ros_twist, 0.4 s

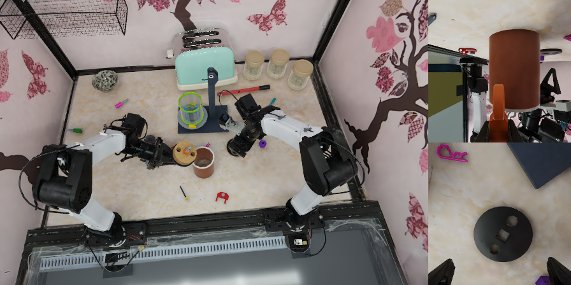R 292 -154 63, 16 22 -96, 79 -61 -1, 94. L 219 82 112, -22 -88 -42, 97 -24 0, 14. Camera -133 -28 915, 45 -3 -89, -8 -100 -1

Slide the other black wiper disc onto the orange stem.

right_twist: {linear: {x: 0.009, y: 0.003, z: -0.019}, angular: {x: 0.00, y: -0.02, z: 0.00}}
right_gripper: {position: 0.094}
left_twist: {linear: {x: 0.000, y: 0.000, z: 0.000}, angular: {x: 0.00, y: 0.00, z: 0.00}}
left_gripper: {position: 0.000}
